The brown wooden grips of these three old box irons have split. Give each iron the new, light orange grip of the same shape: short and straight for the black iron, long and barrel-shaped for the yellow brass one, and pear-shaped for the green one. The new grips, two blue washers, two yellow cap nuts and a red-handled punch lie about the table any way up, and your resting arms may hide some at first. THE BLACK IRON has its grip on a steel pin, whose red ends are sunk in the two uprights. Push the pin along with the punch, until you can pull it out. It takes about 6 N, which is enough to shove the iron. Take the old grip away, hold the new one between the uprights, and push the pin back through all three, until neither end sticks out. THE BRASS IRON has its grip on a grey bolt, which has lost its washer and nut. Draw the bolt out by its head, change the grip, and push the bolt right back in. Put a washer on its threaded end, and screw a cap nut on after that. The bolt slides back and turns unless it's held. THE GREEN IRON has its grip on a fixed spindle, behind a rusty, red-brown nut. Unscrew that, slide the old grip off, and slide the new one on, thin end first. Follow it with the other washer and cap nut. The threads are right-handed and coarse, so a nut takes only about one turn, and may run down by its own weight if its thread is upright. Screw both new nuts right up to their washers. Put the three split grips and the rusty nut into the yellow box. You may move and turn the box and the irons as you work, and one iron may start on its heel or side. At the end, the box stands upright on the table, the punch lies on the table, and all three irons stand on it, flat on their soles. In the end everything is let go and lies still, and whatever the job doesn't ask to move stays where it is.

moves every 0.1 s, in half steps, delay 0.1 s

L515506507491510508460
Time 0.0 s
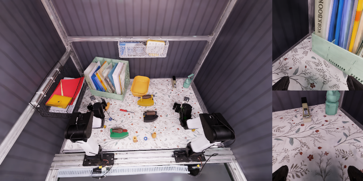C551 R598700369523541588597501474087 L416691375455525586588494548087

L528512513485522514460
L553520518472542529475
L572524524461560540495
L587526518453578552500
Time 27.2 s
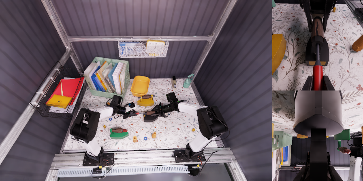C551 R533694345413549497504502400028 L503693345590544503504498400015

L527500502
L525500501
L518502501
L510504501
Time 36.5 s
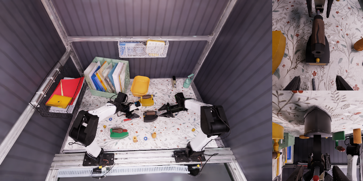C551 R547694345413549497504501400041 L510690345580560503506498400054

L570480509503504489500
L547470510506504487500
L531454514509504484500
L527446514512506483500
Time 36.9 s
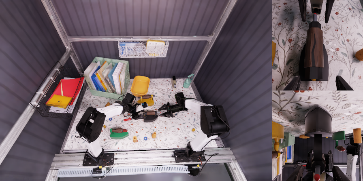C551 R548694345413549497504501400041 L518694344578563501506493400054

L526448512512508483500
L526448510512508483500
L526450510512508483500
L525450508512508483500
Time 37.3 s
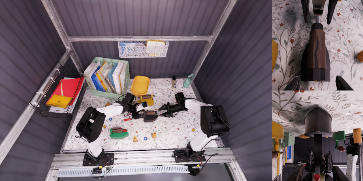C551 R548694345413549497504501400041 L518693345578563502507494400054

L524454505509508484500
L517464499506508487500
L510476495503508490500
L506484494502506494500
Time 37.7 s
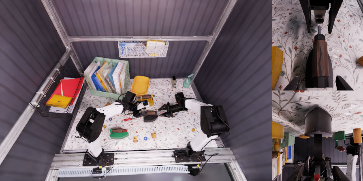C551 R548694345413549497504501400041 L521689346581559503505498400054

L501490496
L501492498
L498494499
L498496499
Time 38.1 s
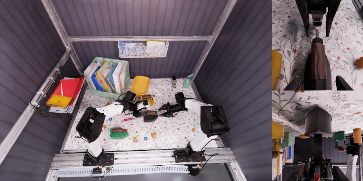C551 R548694345413549497504501400041 L521688346582557501503497400054

hold
hold
hold
hold
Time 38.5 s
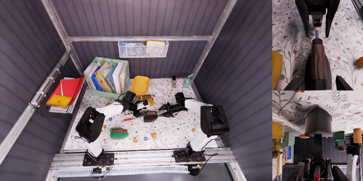C551 R548694345413549497504501400041 L521687346582557501503498400054

hold
hold
hold
L510506507500494500500
L521508515502492499500
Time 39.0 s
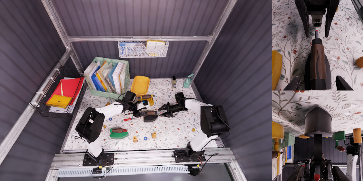C551 R548694345413549497504501400041 L521687346582557501503498400054

L529516513502492499500
L530524511502492501500
L524534509499492502500
L520542510497492503500
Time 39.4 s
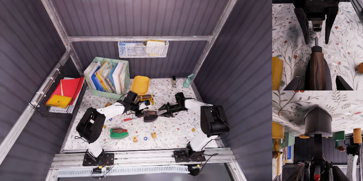C551 R548694345413549497504501400041 L525686345584555503503501400054

L512544510494492505500
L510544507494492505500
L511544505494494505500
L511546503494494506500
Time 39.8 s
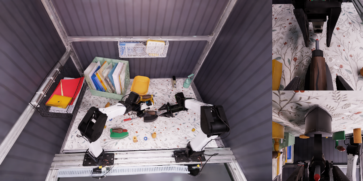C551 R548694345413549497504501400041 L528687346584554504504501400054

L510548503494494506500
L505544506494494506500
L502538507494494505500
L500536506494494505500
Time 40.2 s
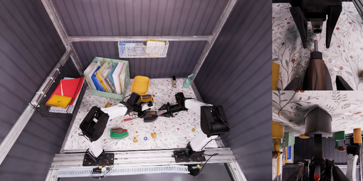C551 R548694345413549497504501400041 L530689345584555503503501400054

L498534506494494505500
L498534506494494505500
L499536504494496506500
L497532503494496505500
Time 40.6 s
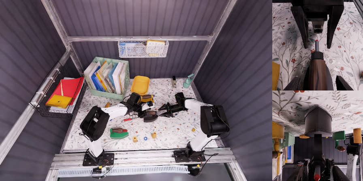C551 R548694345413549497504501400041 L530690346584555504504500400054

L496522501497498503500
L498510499
hold
hold
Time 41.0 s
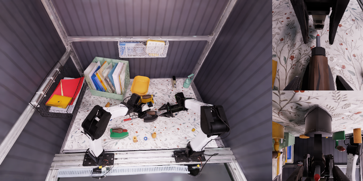C551 R548694345413549497504501400041 L530693346583556504506498400054

hold
hold
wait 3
R500500500500502500460 L498500499499500502465
R500500500500502500460 L498502499499500502465
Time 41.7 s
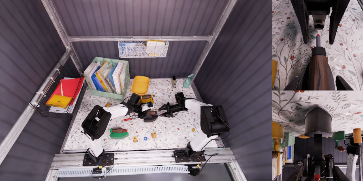C551 R548694345413549497504501400031 L530693346583556504506499400046

R500500500500502500480 L498500499499500502482
R500500500500500500493 L498500499499500502492
R500500500500500500493 L498500499499500502492
R500500500502500501493 L498500499499500502492
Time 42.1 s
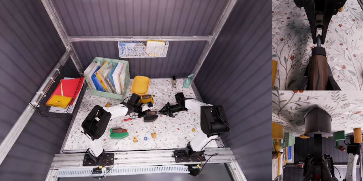C551 R548694345413549497503500400007 L530693346583556504506499400028

hold
hold
hold
hold
R508500494501498498493
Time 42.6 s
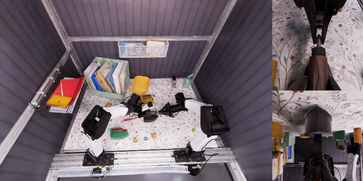C551 R548694345412548498503501400007 L530693346583556504506498400028

R516500488501496498493
R532500491
R547500491
R546498493
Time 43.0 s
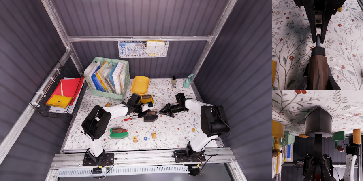C551 R549694345412548498504503400007 L530693346582557503505498400028

R540498498494498498493
R534498500
R531498501495500496493
R529498501
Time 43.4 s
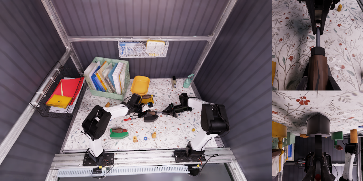C551 R555694345412547498504503400007 L530693345582557503505499400028

R529498501
R527498502
R526498504
R525498506
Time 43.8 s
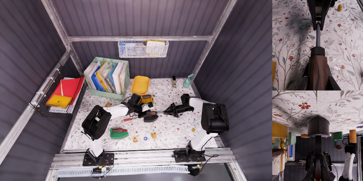C551 R557694345412548498503502400007 L530693345582557503505499400028

R522498504
R517498505
R509500505
R506498506
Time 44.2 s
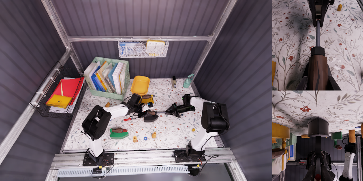C551 R560694345412548498503501400007 L530693345582557503505498400028

R506498506
R506498506
R507500504
R505500504
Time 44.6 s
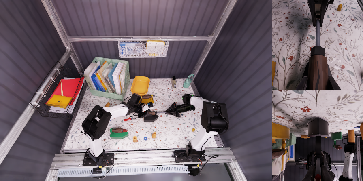C551 R560694345412548497504501400008 L530693345582557503505498400028

R503500503
hold
hold
hold
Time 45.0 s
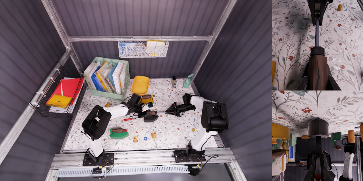C551 R561694345413549497504501400008 L530693345582557503505498400028

L499496498498500499490
L497492495496500501490
L499472491
L500452487
L500428494499500502490
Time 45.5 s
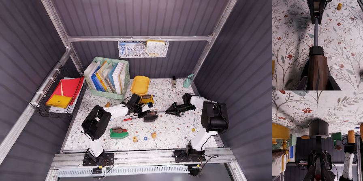C551 R561694345413549497504501400008 L529694345581559502505497400028

L504408499504500499490
L501388552521488498490
L496372603539478497490
L490360662557466497490
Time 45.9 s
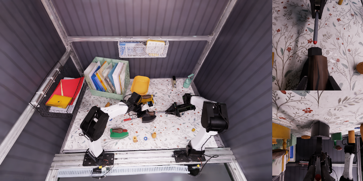C551 R561694346413549497504501400008 L526692346575566503510493401028

L491354702571460494490
L490374719576458498490
L489416714570456505490
L482470702559456514490
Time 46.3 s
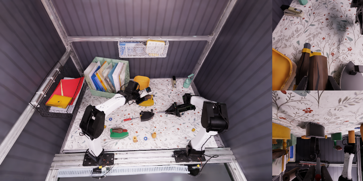C551 R561694346413549497504501400008 L522674374569562537531521407028

L475490697554454516490
L475486699554452514490
L474472703559452514490
L478480696557454511490
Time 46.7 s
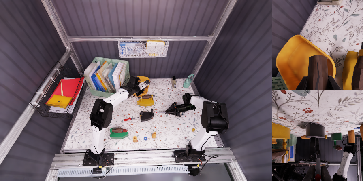C551 R561694346413549497504501400008 L517680403549560563547542423028

L479494686553458510490
L489526645539468508490
L498546608527478506490
L506558562515488505490
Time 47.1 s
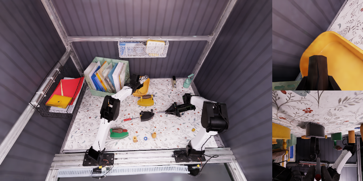C551 R561694346413549497504501400008 L513689429530552580556558441028

L514558536510496503490
L517546520508500500490
L520536517509502499490
L521514519511502497490
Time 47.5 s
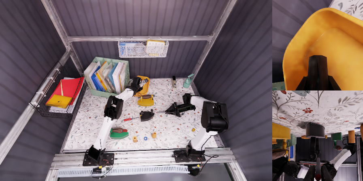C551 R561694346413549497504501400008 L511705432524557579555559441028

L521502519512502495490
L521486519514502494490
L521474519514502494490
L523468520516502495490
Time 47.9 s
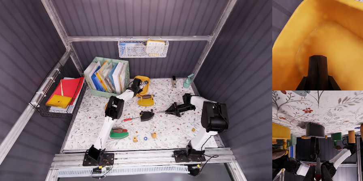C551 R561694346413549497504501400008 L511710431523559577554558439028

L521468521516502495490
L521470519516502495490
L523472520514502494490
L520474517514502494490
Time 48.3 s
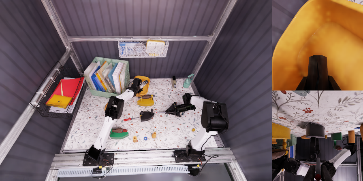C551 R561694346413549497504501400008 L511709432523558578555559441028

L515482511510502495490
L509492505505502497490
L506498500
L505504497
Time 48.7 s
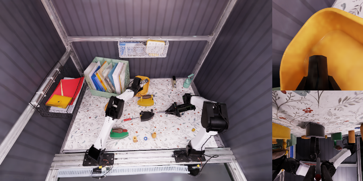C551 R561694346413549497504501400008 L512706435525553581556561444028

L505502497
L505502497
L505502497
L503502497
hold
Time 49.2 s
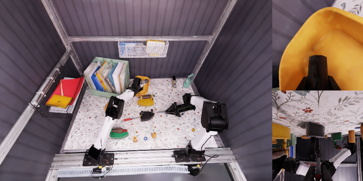C551 R561694346413549497504501400008 L512707435525553581556561444028

hold
R496500499499498502493 L502498499500500500514
R494500500499494502493 L501500498500500500513
R489500507498490501493 L500500500500500500510
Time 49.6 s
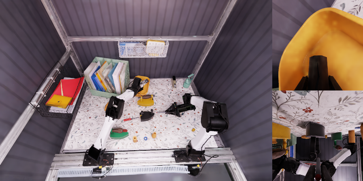C551 R561694346413549497504501400008 L513707435525553581556561444035

R487498517498484499493
R483492528502480499493 L498488501502500499500
R482490530502478499493 L499478502
R486494525501480498493 L499448504507500496500
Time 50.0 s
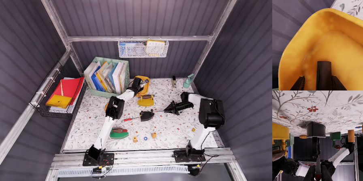C551 R559694349413548492510500400008 L513707434525553581556561444040

R487498521501482498493 L499420504512500495500
R493498510499488496493 L503384503517500493500
R497498503499490496493 L506348502522500490500
R501498498499494496493 L506342500522500488500
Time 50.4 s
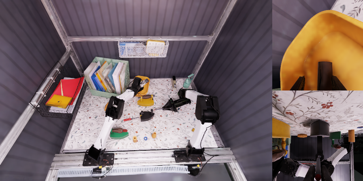C551 R557694354413547486516501401008 L513704435525552582556561444040

R501500498499494496493 L504354499522500488500
R501502498499494496493 L505388489516500488517
R501502498499496496493 L506422479510502488517
R502502499501496496493 L516440442502504488508
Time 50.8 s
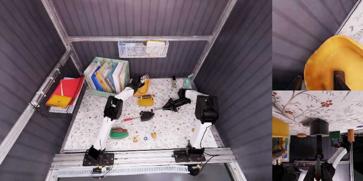C551 R556694354413547486517501401008 L514689435528543586558564449052

R502502499501496496493 L523442411496506484500
L532432368492510479500
L540416343489512474500
L540412328484512470500
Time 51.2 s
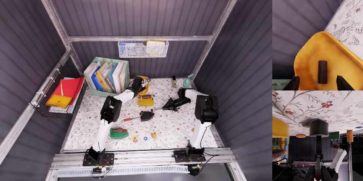C551 R557694354414548484518501402008 L517689419532549581557558442056

L538418326478510468500
L526440318463508470500
L515470308449506476500
L495494296429500485500
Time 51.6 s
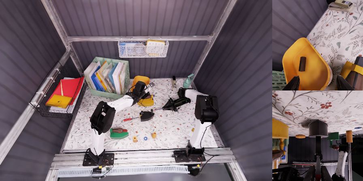C551 R557694354414549484519501402008 L524677391544553573559544433056

L480512285416494493500
L458522280403484504500
L437534274391478515500
L420542281386470530500
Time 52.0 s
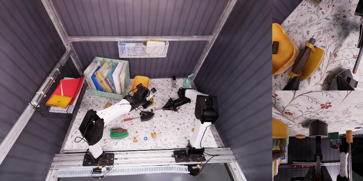C551 R557694354414549484519501402008 L526674362547572551561516422056

L414538288388464539500
L409548299396460552500
L403566303402458562500
L400596321409460571500
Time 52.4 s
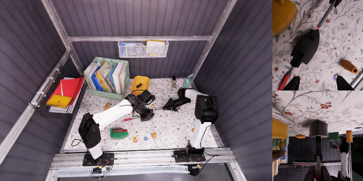C551 R557694354414549484519501402008 L520678336530594517571490430056

L397610337418462576500
L402604368435468570500
L409594388447472565500
L424560418462480549500
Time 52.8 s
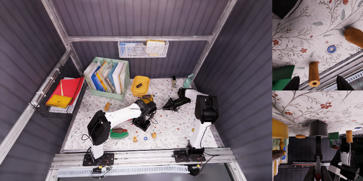C551 R557694354414549484519501402008 L511697317500599485583491444056

L441534440472486536500
L452508458482490524500
L458500466485492521500
L460498467486494519500
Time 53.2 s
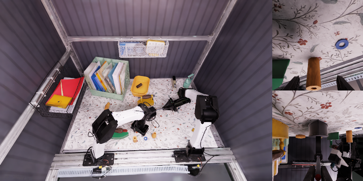C551 R557694354414549484519501402008 L507704312490597476586496450056

L460498467486496519500
L459496469486496519500
L459498469486496519500
L463496472487498517500
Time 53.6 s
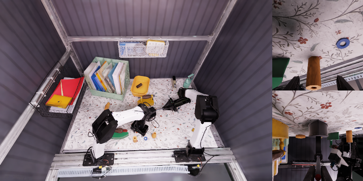C551 R557694354414549484519501402008 L506704311489596475587497451056

L473496479490498512500
L483496487493500508500
L490496493
L494498498
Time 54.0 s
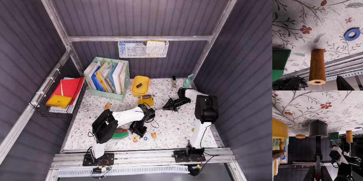C551 R557694354414549484519501402008 L502704308484594470587500451056

hold
hold
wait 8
L508512502504500495500
L511524503506502494500
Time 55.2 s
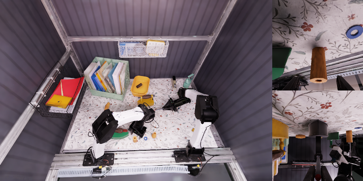C551 R557694354414549484519501402008 L502704307483594470587500451056

L506544494504502493500
L500556487504504495500
L496556484
L500546487503502497500
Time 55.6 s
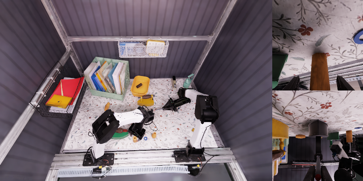C551 R557694354414549484519501402008 L500710305482594470587501451056

L506530495
L509518499
L508510500
L506506500
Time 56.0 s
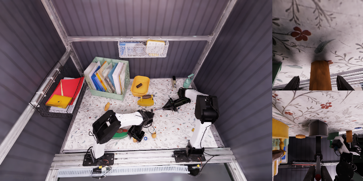C551 R557694354414549484519501402008 L499715304482594470587500450056

L504502499
L504502499
L502502499500500500463
L504502499501500498463
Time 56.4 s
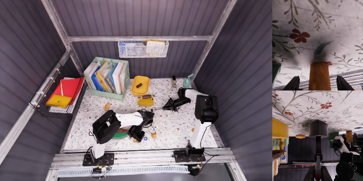C551 R557694354414549484519501402008 L499715304483594470586500450047

L502502499500500500481
L502500499500500500492
L501500498500500500492
L500500500500500500492
L493484496499500504490
L486468492496500507490
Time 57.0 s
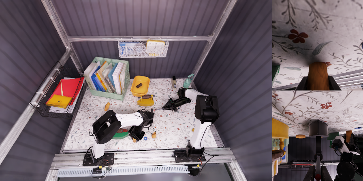C551 R557694354414548484519501402008 L500715304483594471586500450028

L501436502496502493490
L518404518497506476490
L552374564511512436490
L574354602523518405490
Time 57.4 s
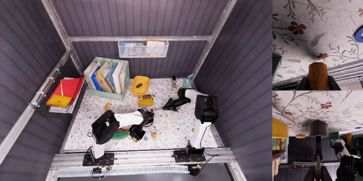C551 R557694354414548484519501402008 L501709304487594469586495448028

L577358630540528389490
L588370642557540381490
L591388641574550389490
L592396639587556393490
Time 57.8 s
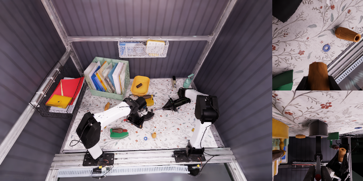C551 R557694354414548484519501402008 L510689323532593485572465439028

L588406636603558402490
L588404638615560405490
L576426628614552420490
L566444618609546431490
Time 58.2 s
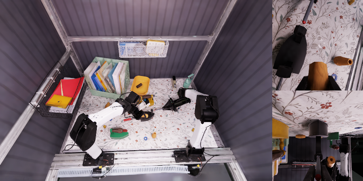C551 R557694354414548484519501402008 L518683339567574505540469414028

L548476584582532452490
L533502556555522469490
L521492534536514478490
L517478528529510482490
